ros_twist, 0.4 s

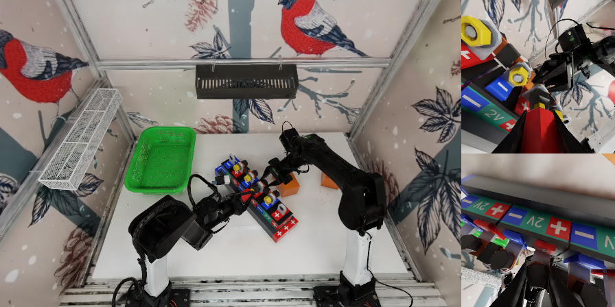R 366 -67 138, -11 63 -77, -75 -56 -35, 26. L 318 -2 137, 59 -81 -2, -47 -36 80, 32. Camera -111 72 887, 64 -1 -77, -2 -100 0

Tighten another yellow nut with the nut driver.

right_twist: {linear: {x: 0.000, y: 0.000, z: 0.000}, angular: {x: 0.00, y: 0.00, z: 0.00}}
right_gripper: {position: 0.000}
left_twist: {linear: {x: 0.001, y: 0.002, z: -0.001}, angular: {x: 1.15, y: -1.52, z: -0.02}}
left_gripper: {position: 0.000}
